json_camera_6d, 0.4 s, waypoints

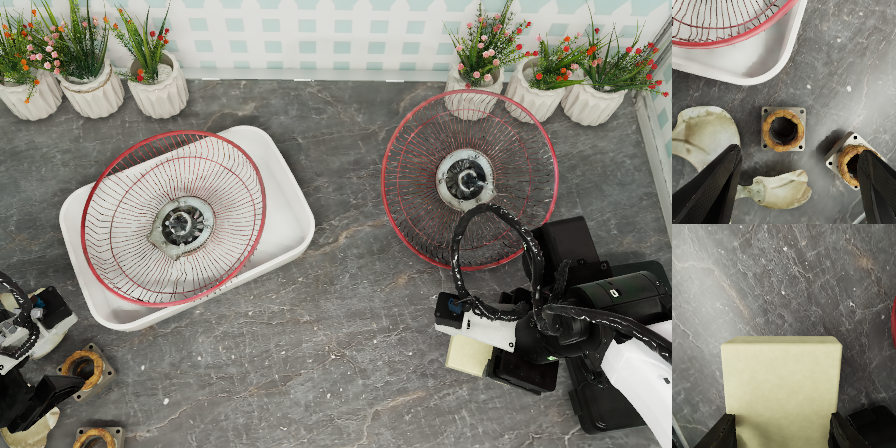R 196 155 752, -26 34 90, 28 -87 41, 58. L -331 162 723, 41 5 91, 64 69 -32, 74. Camera 867, 2 -43 -90
{"right": {"position": [0.196, 0.155, 0.752], "rotation": [-0.925, -0.357, -0.132, 0.278, -0.870, 0.408], "gripper": 0.058}, "left": {"position": [-0.331, 0.162, 0.723], "rotation": [0.648, -0.720, -0.250, 0.644, 0.692, -0.324], "gripper": 0.074}}

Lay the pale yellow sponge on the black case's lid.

{"right": {"position": [0.299, 0.145, 0.769], "rotation": [-0.651, -0.755, 0.077, 0.735, -0.603, 0.309], "gripper": 0.056}, "left": {"position": [-0.331, 0.162, 0.723], "rotation": [0.648, -0.720, -0.248, 0.645, 0.692, -0.325], "gripper": 0.074}}
